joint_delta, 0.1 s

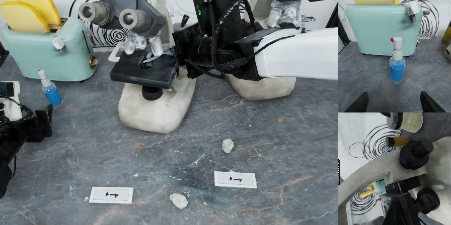R joints 30 104 73 2 1 88, 459 -28 189, 76 44 -47, -38 -28 -88, 0. L joints 8 105 18 74 12 3, 392 327 75, 97 -7 -23, -7 -100 1, 71. Camera -59 3 553, 66 -1 -75, -4 -100 -2

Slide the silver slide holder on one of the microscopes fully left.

R519519530476498509501 L500500500500500500501
